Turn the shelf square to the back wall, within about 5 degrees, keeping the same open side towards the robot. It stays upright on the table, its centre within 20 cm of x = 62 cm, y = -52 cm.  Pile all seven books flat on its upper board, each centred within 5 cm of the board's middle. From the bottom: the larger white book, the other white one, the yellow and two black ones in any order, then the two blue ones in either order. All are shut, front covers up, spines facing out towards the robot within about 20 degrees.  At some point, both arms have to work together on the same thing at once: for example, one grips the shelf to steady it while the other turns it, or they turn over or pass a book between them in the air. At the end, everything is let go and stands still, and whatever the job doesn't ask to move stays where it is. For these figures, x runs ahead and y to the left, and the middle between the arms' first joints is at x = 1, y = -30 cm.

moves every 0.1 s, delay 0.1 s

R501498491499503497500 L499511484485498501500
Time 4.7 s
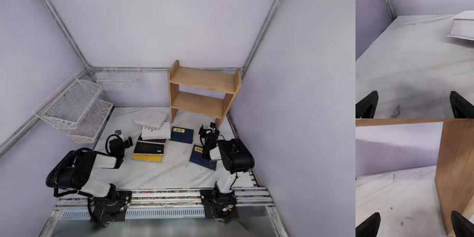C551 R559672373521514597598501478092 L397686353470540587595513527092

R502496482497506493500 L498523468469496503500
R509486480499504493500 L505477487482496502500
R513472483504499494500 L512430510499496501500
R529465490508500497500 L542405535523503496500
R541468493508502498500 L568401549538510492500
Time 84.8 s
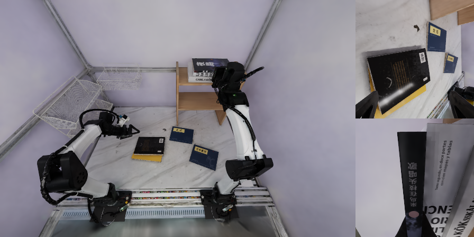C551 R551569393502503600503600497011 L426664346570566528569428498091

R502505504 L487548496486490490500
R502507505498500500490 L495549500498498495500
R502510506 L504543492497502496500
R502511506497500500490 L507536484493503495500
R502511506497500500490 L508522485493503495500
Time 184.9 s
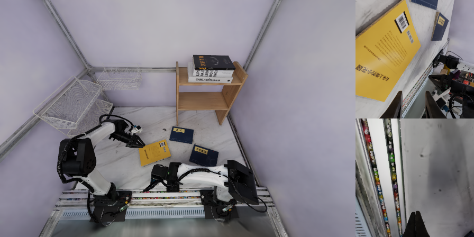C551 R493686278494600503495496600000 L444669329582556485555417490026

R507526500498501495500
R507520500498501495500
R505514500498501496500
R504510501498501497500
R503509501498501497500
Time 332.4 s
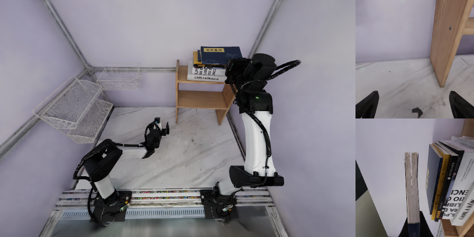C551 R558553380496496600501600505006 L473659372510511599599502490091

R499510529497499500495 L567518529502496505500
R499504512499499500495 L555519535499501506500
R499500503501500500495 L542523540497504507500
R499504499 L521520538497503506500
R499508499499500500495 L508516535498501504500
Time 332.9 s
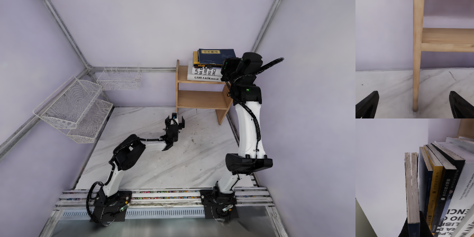C551 R558559392496499600501600501006 L497658386507502600600499493091

R499505496 L502519523497500505500
R498496492 L503521512496501505500
R499496492 L506523504495502506500
R499496492 L506524503495503506500
R499496492 L506524502495503506500
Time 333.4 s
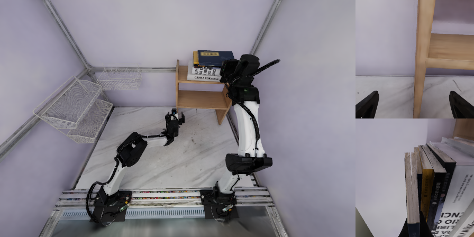C551 R558561393496501600501600499006 L496656393505500600600497495091

R499496492 L507524502495503506500
R499496492 L506522502495502506500
R499496494 L504515502497502505500
R499497496 L502505501
R499498498 L501498500
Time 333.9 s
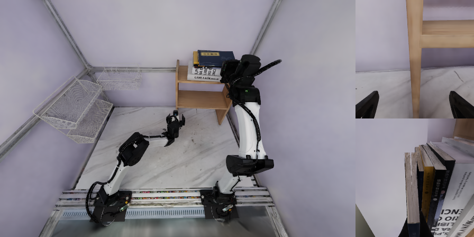C551 R558560391496500600501600500006 L498664393507506600600503493091

L500496500
L499496500
L500496500
L500496500
L499496500
L499496500
L500497500
L500496500
L500497500
R500501501 L502502506499501500500
L504506511497502502500
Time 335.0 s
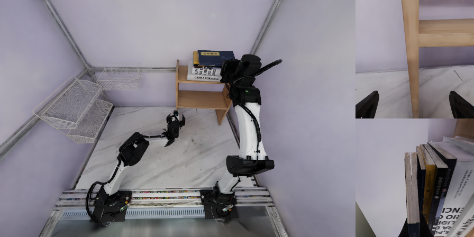C551 R558560391496500600501600500006 L498663393508505600600503492091

R500503502 L504508522496502502500
R500504503 L501515531495501503500
R500504503 L496516531496499502500
R500501501 L494514527497498500500
L496513514497498500500
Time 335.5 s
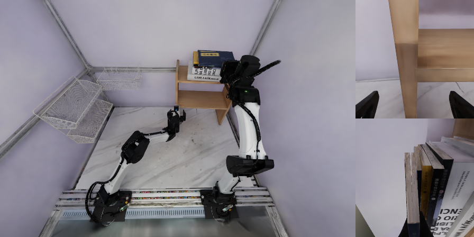C551 R558561392496500600501600500006 L498659404508503600600501492091

L500512506
L501513501497500501500
L500514501497500501500
L500514501497500501500
L501514501497500501500
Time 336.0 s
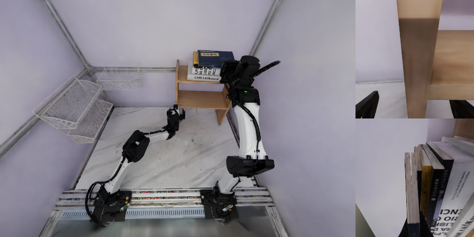C551 R558561392496500600501600500006 L498659405507503600600501493091

L501513501497500501500
L500509500
L500504500
hold
L500498500
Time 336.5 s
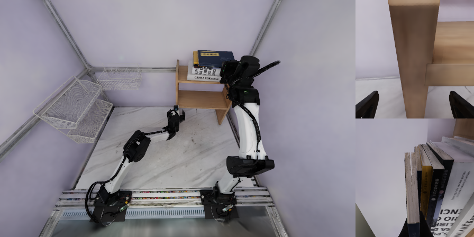C551 R558561392496500600501600501006 L498663405507506600600502493091

L500498500
hold
L500498500
L500498500
L500498500
hold
L500498500
hold
R500500500499500500540
R500500500499500500540
R500499500499500500528
R500498500
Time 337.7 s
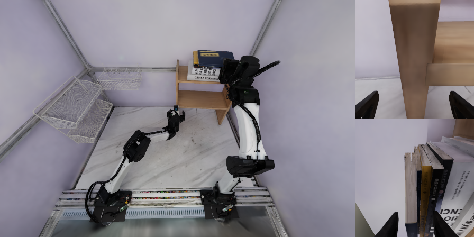C551 R558561392496500600501600500045 L498663405507506600600501493091

hold
R500501502
R501506505
R500507505
R500506505
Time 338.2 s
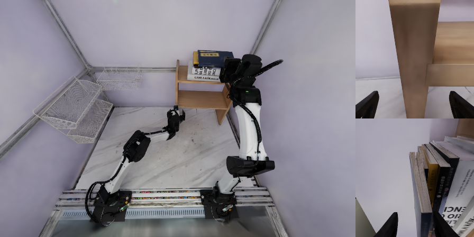C551 R558559390496499600501600501046 L498663405507506600600501493091

R501505505
R501504505
R500504505
R501505505
R501504503
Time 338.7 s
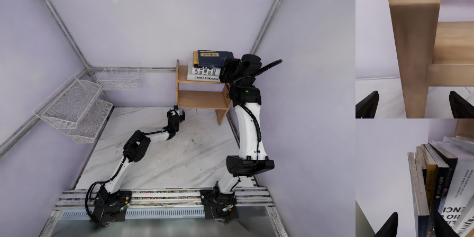C551 R558560391496500600501600500046 L498663405507506600600501493091

hold
hold
hold
R501499494 L500499500500500500460
R501498488501501499500 L500499500500500500460
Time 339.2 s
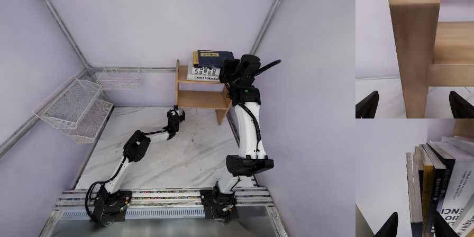C551 R558561392496500600501600500046 L498663405507506600600501493071

R502497471502503497500 L500499500500500500460
R503492454503504496500 L500499500500500500460
R509469438512511484500 L500499500500500500460
R513449431521518473500 L500499500500500500478
R512439437527528455500 L500500500500500500487
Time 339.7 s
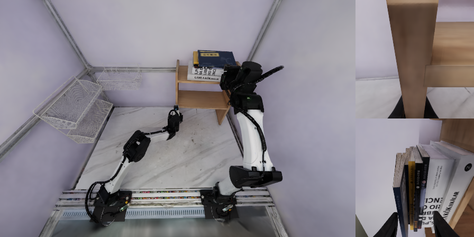C551 R559564381500503600508600497046 L498663405507505600600501493014

R511438447530537443500 L500500500500500500487
R501449459530540438500 L500499500500500500487
R495460465529542437500
R488468468528540438500
R484467466529537438500
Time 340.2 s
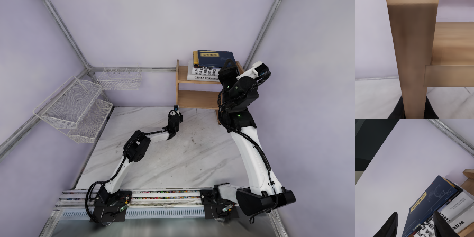C551 R554551367520464591572569511046 L498663405507505600600501493014

R482472470528534441500
R479481478526531443500
R479499497516521454500
R480516516507513464500
R490522535498504482500
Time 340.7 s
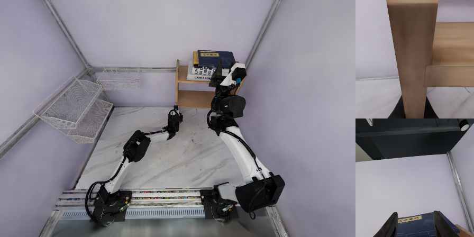C551 R545549365509432572600503491046 L498663405507505600600501493014

R500523549493498496500
R503516553493497502500
R504508549494497503500
R502502541496497502500
R502501536497497502500
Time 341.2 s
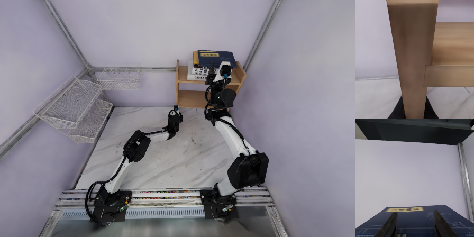C551 R546556383507436577599498490046 L498663405507506600600501493014

R501502534498498501500
R500505537497498501500
R500508538496498501500
R501509538496498501500
R502507527497499501500
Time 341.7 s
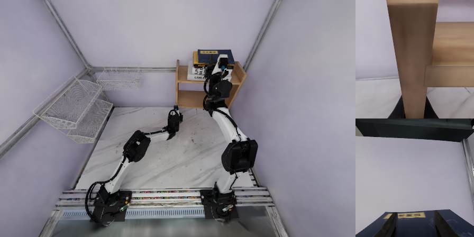C551 R546554395507434575600499490046 L498663405507506600600501493014

R503504517499499501500
R504502497501500501500
R504500482503501502500
R501511463499500501500
R498517446495499500500
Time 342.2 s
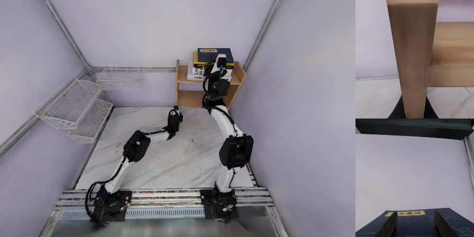C551 R546557398507434575599499490046 L498663405507506600600501493014

R499533441484496498500
R498544443476494497500
R509566448465493497500
R517589454457493498500
R522598456457494500500
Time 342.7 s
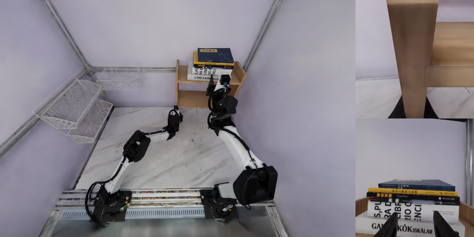C551 R548573376502456590600493495046 L498663405507506600600501493014

R523600456460497503500
R517597455465497505500
R513595454468498507500
R512588454472499508500
R511582454476500508500
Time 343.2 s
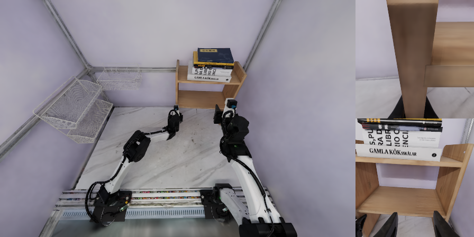C551 R558605356502497600600493498046 L498663405507506600600501493014

R510555463486502506500
R510532472495503504500
R506514485500502503500
R503508493
R500506498
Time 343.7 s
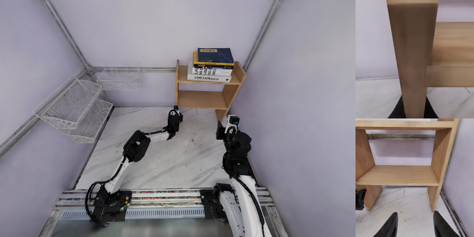C551 R562620344506509599600496495046 L498663405507506600600501493014

R499505499
R499505499
R500505499
R500503499
hold
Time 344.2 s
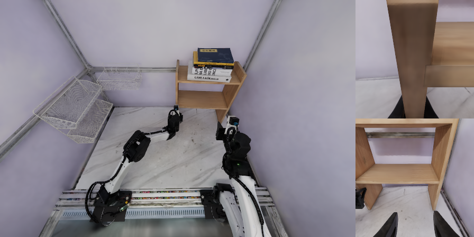C551 R562622343505511599600498495046 L498663405507506600600501493014

R500498499
R500498499
hold
hold
hold
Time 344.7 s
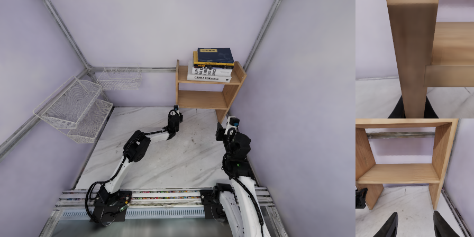C551 R562622343505510599600498495046 L498663405507506600600501493014

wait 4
L499499499
L498499499500498500490
L497499497
L496499495501497500490
L495499493501495500490
L495498490501494499490
L495499487501493499490
L495499484501492500490
L496499481500492500490
L497499479500492500490
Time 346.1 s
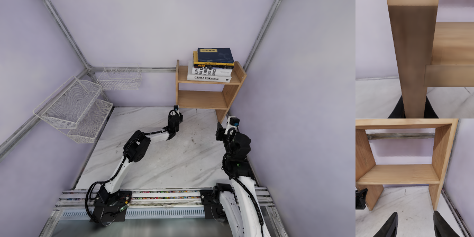C551 R562622343505509599600498495046 L498663405507505600600501493014

L498499479500492500490
L499500480500493500490
L500500482499494500490
L500500482499495501490
L500500483499496501490
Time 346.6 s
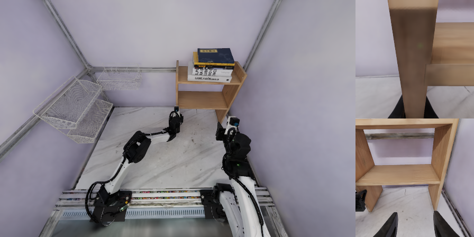C551 R562622343505509599600498495046 L499663403504505600600501496014

L500500484499496501490
L500500485499496501490
L500500486499497501490
L500500486499497501490
L500500488499497501490
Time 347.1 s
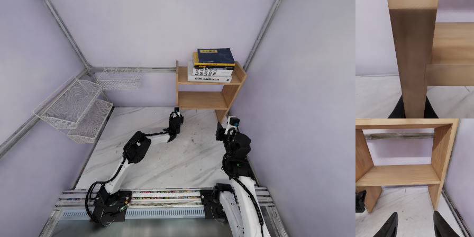C551 R562622343505509599600498495046 L499663401503505600600501497014

L500500493
L501500497
L501500497
L501500497
L500500497
L500500497
L500500498
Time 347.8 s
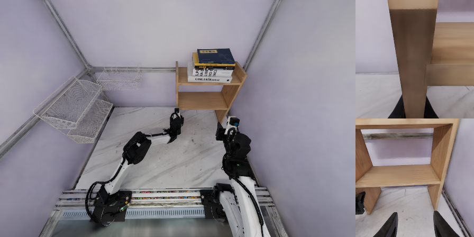C551 R562622343505509599600498495046 L499663399501505600600501499014

hold
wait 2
L500499499500500500540
L499499499500499500540
L498495497502499498540
L492490500504498496540
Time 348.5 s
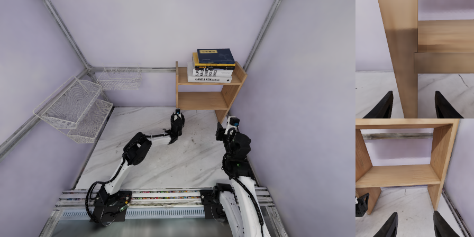C551 R562622343505509599600498495046 L500663396500506600600503500055

L490484485506498494534
L493478471508499491515
L493471454508506491500
L495466446508514490500
L479468443506517493500
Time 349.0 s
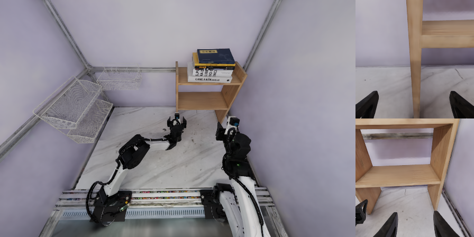C551 R562622343505509599600498495046 L498662383501506600600503498092

L467469444505519494500
L463480456503514497500
L465490467501508500500
L482496487501505500500
L494502499500504500500
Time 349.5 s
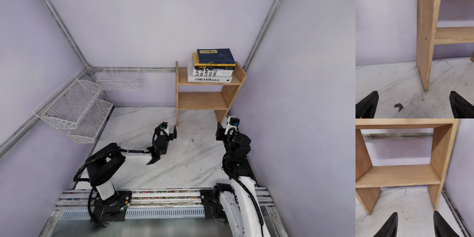C551 R562622343505509599600498495046 L482654360514506599599501486092

L502503506501504500500
L503504507501503500500
L503504507
L503503507
L503503506
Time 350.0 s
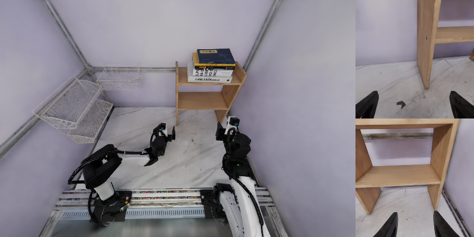C551 R562622343505509599600498495046 L482654359516505599599501484092

L502504506
L501505505
L502504503
hold
L501497501
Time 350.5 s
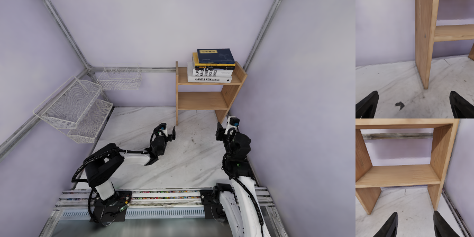C551 R562622343505509599600498495046 L482655360518506598598502482092

L500496501
L500497501
L500497501
hold
hold
